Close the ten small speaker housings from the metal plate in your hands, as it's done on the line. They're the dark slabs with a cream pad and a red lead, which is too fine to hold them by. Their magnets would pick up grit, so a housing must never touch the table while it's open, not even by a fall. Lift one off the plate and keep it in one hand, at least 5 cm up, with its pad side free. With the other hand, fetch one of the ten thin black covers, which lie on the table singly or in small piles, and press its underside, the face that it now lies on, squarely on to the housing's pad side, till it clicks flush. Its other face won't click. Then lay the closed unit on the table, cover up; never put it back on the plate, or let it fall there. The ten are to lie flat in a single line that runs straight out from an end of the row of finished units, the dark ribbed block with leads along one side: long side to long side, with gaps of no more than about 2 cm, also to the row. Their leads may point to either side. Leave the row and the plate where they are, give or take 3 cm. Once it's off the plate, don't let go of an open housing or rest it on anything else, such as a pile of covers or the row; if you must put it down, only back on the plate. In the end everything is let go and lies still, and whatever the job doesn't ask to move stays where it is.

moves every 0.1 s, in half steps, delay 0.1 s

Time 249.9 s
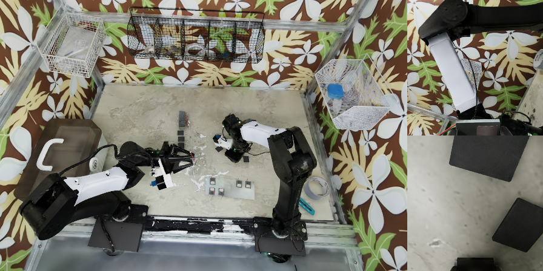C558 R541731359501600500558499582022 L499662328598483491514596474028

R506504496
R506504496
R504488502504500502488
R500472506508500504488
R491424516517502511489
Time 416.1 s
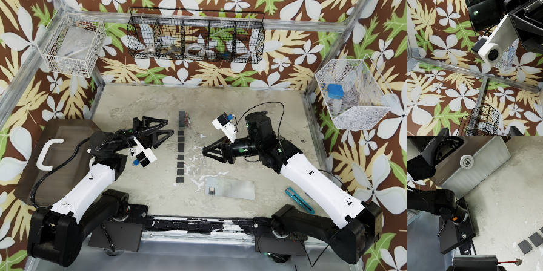C558 R505663333410543505533561572028 L479641346595477520525596490043

R443610515422544428490 L466498508476496507500
R446630503432550419490 L488512501478504505500
R448640495441552411490 L496516500480506503500
R453652478457554406490 L500514500484506503500
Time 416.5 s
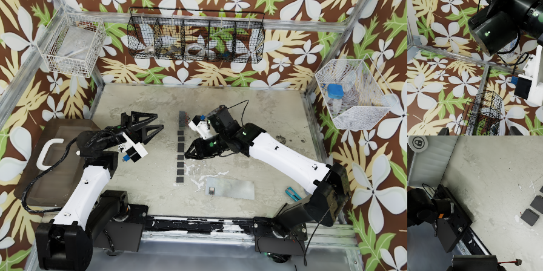C558 R490678336430571497564565540028 L473637347595480525524596488043

R460660470471554401490 L500510500488504503500
R478664461487552405490 L500510500490504502500
R490662462500548410490 L500510500490502502500
R515642475506538428490 L500510502490502502500
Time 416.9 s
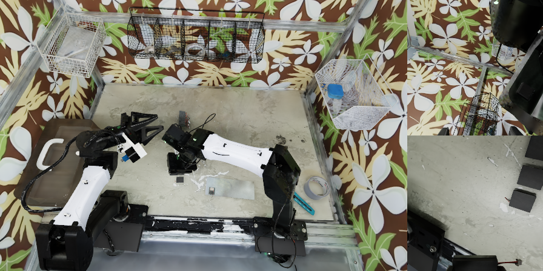C558 R476703329465594494592535517028 L473638346595481524523596486043

R532622490507528442490 L500506502492502500500
R544592504506520456490 L500504502
R544572508502512464490
R540552506501506472490
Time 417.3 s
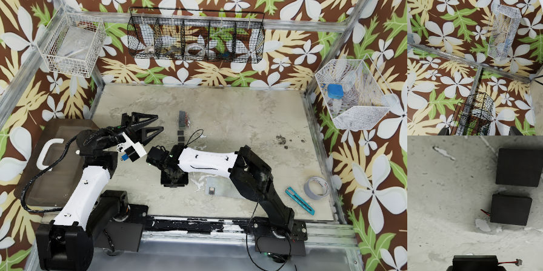C558 R476723325489599497599511506028 L473639347595482524523596481043

R538542502499504476490
R536530500499502478490
R534526500499502480490
R534524500501502480490
